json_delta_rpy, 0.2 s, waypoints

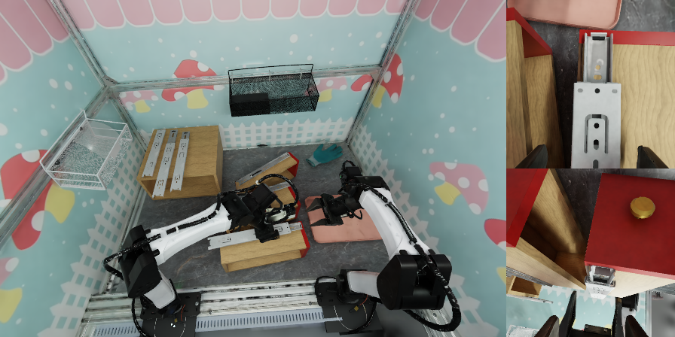R 213 -205 183, 6 67 -74, -98 -11 -17, 49. L 196 -69 159, 9 -50 -86, -99 -14 -2, 69. Camera -104 2 863, 63 -2 -77, -6 -100 -3

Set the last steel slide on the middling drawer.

{"right": {"rotation": {"roll": 0.0, "pitch": 0.0, "yaw": 0.1}, "grip": 0.52}, "left": {"position": {"x": -1.8, "y": 3.7, "z": -19.9}, "rotation": {"roll": 0.7, "pitch": 1.0, "yaw": 0.1}, "grip": 0.75}}
